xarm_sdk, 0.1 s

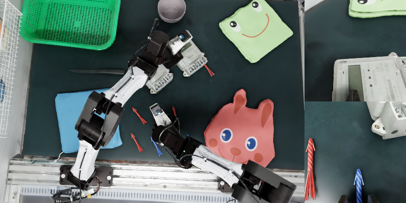R 237 37 23, 58 38 -72, 55 -83 0, 26. L 510 -40 64, 48 -67 -57, -82 -58 -1, 0. Camera 175 59 940, 13 1 -99, 4 -100 0
right.set_servo_cartesian([237.3, 36.8, 23.1, 179.7, -43.6, 33.6])
right.set_gripper_position(236)
left.set_servo_cartesian([509.5, -39.6, 63.5, -179.0, -55.1, -55.7])
left.set_gripper_position(0)

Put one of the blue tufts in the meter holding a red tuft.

right.set_servo_cartesian([237.3, 35.7, 8.6, 179.7, -43.9, 34.0])
right.set_gripper_position(238)
left.set_servo_cartesian([505.6, -37.9, 55.0, -180.2, -53.5, -54.7])
